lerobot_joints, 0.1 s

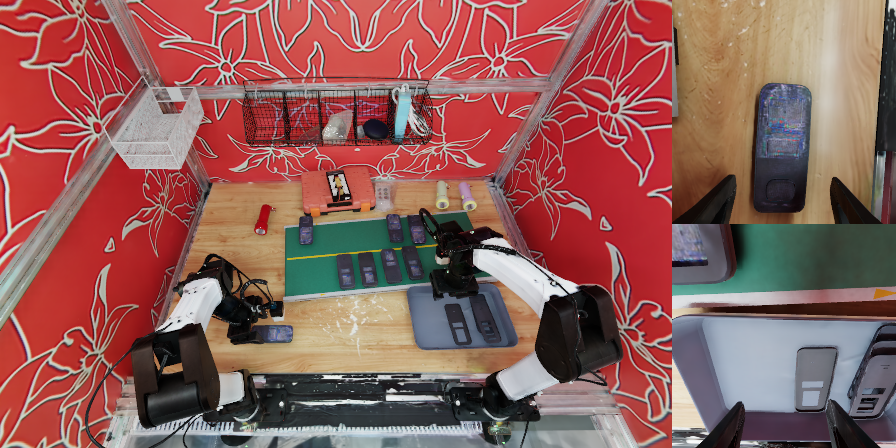R joints 18 92 66 -68 1 15, 249 -224 83, -5 -1 -100, 6 -100 0, 61. L joints 14 79 43 -63 21 102, 174 283 49, -7 -39 -92, -100 -4 9, 67. Camera -99 63 864, 61 2 -79, 0 -100 -2
{"right_j1.pos": 18.5, "right_j2.pos": 92.0, "right_j3.pos": 66.0, "right_j4.pos": -67.8, "right_j5.pos": 0.5, "right_j6.pos": 14.6, "right_grip.pos": 65, "left_j1.pos": 13.8, "left_j2.pos": 79.0, "left_j3.pos": 42.5, "left_j4.pos": -63.2, "left_j5.pos": 20.8, "left_j6.pos": 102.4, "left_grip.pos": 72}

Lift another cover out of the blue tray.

{"right_j1.pos": 16.9, "right_j2.pos": 82.3, "right_j3.pos": 57.9, "right_j4.pos": -67.5, "right_j5.pos": 1.2, "right_j6.pos": 13.6, "right_grip.pos": 66, "left_j1.pos": 14.0, "left_j2.pos": 78.8, "left_j3.pos": 43.0, "left_j4.pos": -64.0, "left_j5.pos": 21.3, "left_j6.pos": 102.7, "left_grip.pos": 73}
